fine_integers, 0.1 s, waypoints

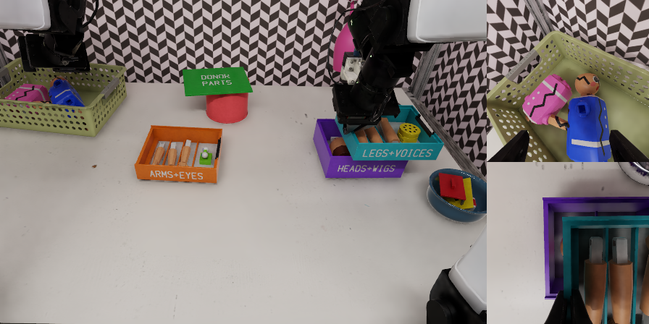R 372 -256 113, 35 1 -94, 2 -100 0, 6. L 573 361 135, 57 55 -61, 52 -82 -25, 73. Camera -157 -24 480, 76 -5 -65, -4 -100 3
37234,-25582,11325,-30855,-239,-5601,592,57290,36109,13480,-24070,-5483,-10392,7271

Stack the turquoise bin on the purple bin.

38676,-24432,11125,-30901,-73,-5798,0,57287,36089,13509,-24098,-5490,-10279,7282
